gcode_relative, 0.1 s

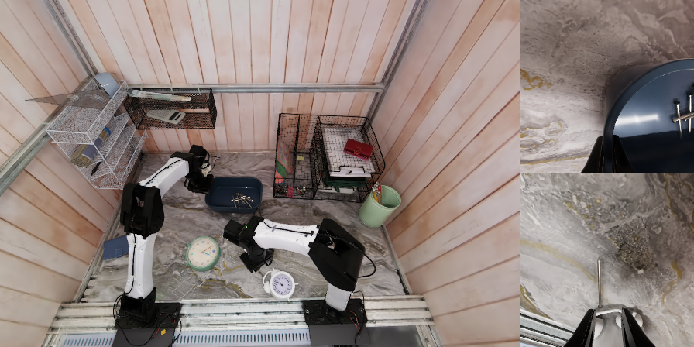R 148 -59 46, -3 -7 -100, 62 -78 3, 24. L 461 161 55, 12 -19 -98, -6 -98 18, 5. Camera -119 -63 882, 63 -1 -77, -2 -100 -1

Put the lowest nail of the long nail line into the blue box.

T1 G91 G1 X-0.2 Y-0.2 Z-4.7 A0.1 B-0.3 C0.0 S24.3
T2 G91 G1 X0.0 Y0.0 Z0.0 A0.0 B0.0 C0.0 S0.0
